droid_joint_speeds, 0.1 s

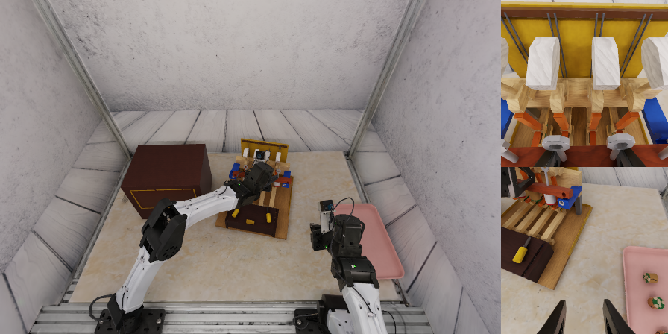R joints -3 34 31 -33 -10 -7, 245 -288 175, 79 12 -60, 15 -99 -1, 36. L joints -48 133 111 -13 -30 -22, 481 -109 159, 85 -20 -49, -21 -98 4, 49. Camera -129 -73 881, 67 1 -74, 0 -100 -1

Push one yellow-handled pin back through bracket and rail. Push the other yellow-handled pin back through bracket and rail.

[0.00, 0.00, 0.00, 0.00, 0.00, 0.00, 0.61, 0.09, -0.11, -0.23, 0.18, 0.06, 0.08, 0.95]
